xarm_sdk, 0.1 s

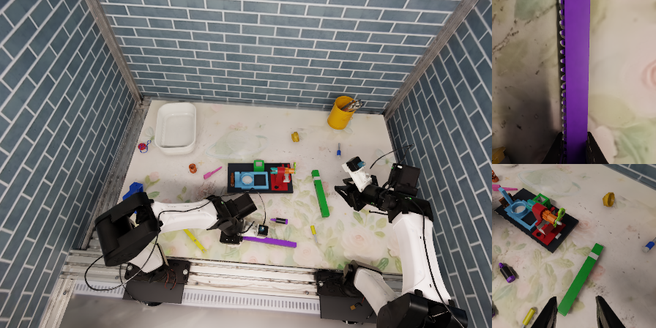R 268 -262 184, 56 49 -67, 66 -75 0, 37. L 133 57 16, -1 -26 -97, -100 7 0, 20. Camera -107 35 911, 51 2 -86, 7 -100 2
right.set_servo_cartesian([267.7, -262.4, 183.9, 179.8, -48.0, 41.7])
right.set_gripper_position(343)
left.set_servo_cartesian([132.5, 56.6, 16.3, -179.7, -14.8, -94.3])
left.set_gripper_position(182)

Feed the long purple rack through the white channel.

right.set_servo_cartesian([267.6, -260.6, 185.2, 180.5, -47.5, 40.9])
right.set_gripper_position(344)
left.set_servo_cartesian([132.6, 56.8, 19.7, -179.7, -14.8, -94.3])
left.set_gripper_position(112)
